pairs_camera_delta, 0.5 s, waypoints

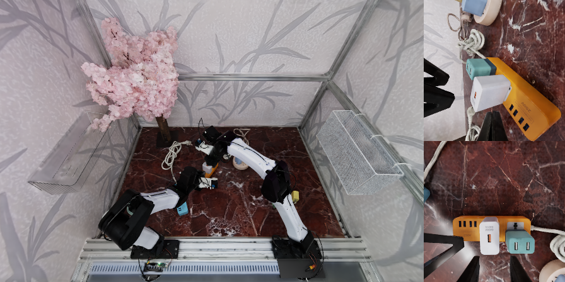R -8 107 907, -29 46 84, 54 -64 54, 33. L -45 169 909, 42 -24 88, -3 96 28, 0. Camera 890, 0 -64 -77

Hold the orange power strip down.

R: position x=-6 y=+0 z=+3 rotation rx=+0.5 ry=-1.1 rz=+0.0 grip=-1 | L: position x=+0 y=+1 z=+0 rotation rx=-0.1 ry=+0.1 rz=+0.2
